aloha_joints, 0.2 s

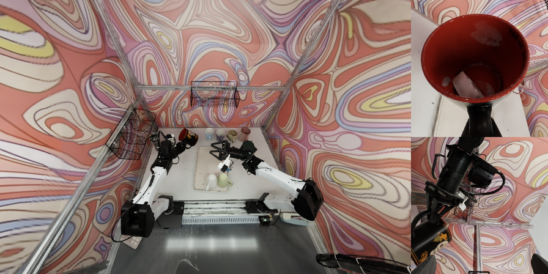R joints 39 73 50 28 -42 -95, 237 25 360, 17 98 7, -13 -5 99, 92. L joints -6 62 43 -4 20 -44, 356 210 246, 82 -42 -38, -1 -68 73, 16. Camera -121 71 903, 63 -1 -77, -1 -100 1
[-0.097, 1.077, 0.748, -0.068, 0.347, -0.768, 0.17, 0.680, 1.276, 0.871, 0.492, -0.725, -1.651, 1.00]

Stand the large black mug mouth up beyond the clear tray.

[-0.034, 1.168, 0.833, -0.027, 0.384, -0.614, 0.00, 0.722, 1.256, 0.859, 0.220, -0.624, -1.671, 1.00]
